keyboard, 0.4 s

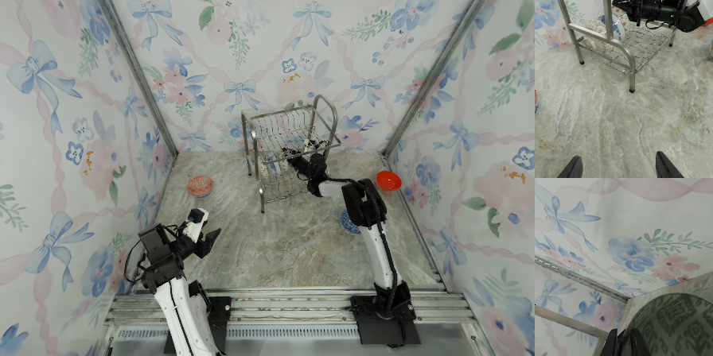R 84 713 730, -66 -5 75, 32 88 34, 11. L -180 666 327, 50 41 77, 84 0 -55, 55. Camera 877, 0 78 63, 100 -1 0

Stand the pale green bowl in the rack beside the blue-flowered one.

R> d12 f11 w4 x11
